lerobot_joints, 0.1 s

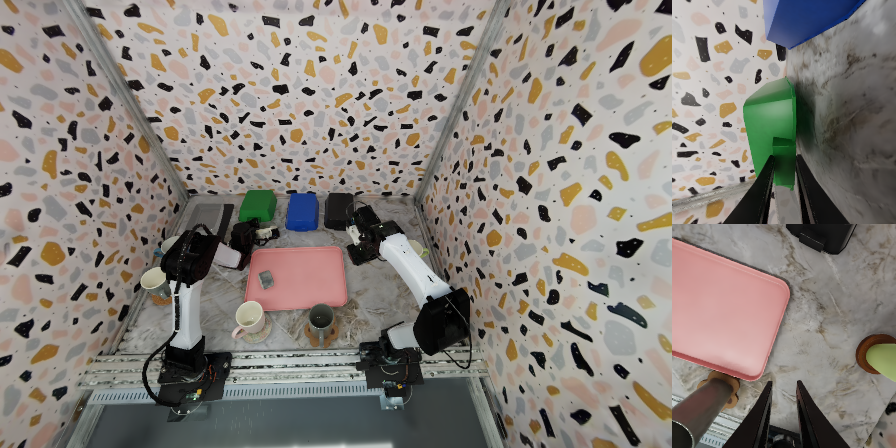R joints 18 77 68 -64 -1 -1, 268 -215 171, 30 11 -95, 33 -94 -1, 25. L joints -17 127 57 54 -12 87, 533 184 63, 96 -7 -26, -25 2 -97, 22. Camera -180 -62 891, 64 -9 -76, -8 -100 5
{"right_j1.pos": 18.1, "right_j2.pos": 76.9, "right_j3.pos": 68.1, "right_j4.pos": -63.7, "right_j5.pos": -1.1, "right_j6.pos": -0.7, "right_grip.pos": 27, "left_j1.pos": -16.8, "left_j2.pos": 126.9, "left_j3.pos": 56.6, "left_j4.pos": 54.0, "left_j5.pos": -11.6, "left_j6.pos": 87.2, "left_grip.pos": 24}

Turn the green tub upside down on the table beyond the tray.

{"right_j1.pos": 18.1, "right_j2.pos": 76.9, "right_j3.pos": 68.1, "right_j4.pos": -63.7, "right_j5.pos": -1.1, "right_j6.pos": -0.7, "right_grip.pos": 28, "left_j1.pos": -16.9, "left_j2.pos": 127.0, "left_j3.pos": 56.8, "left_j4.pos": 50.1, "left_j5.pos": -11.9, "left_j6.pos": 86.7, "left_grip.pos": 21}
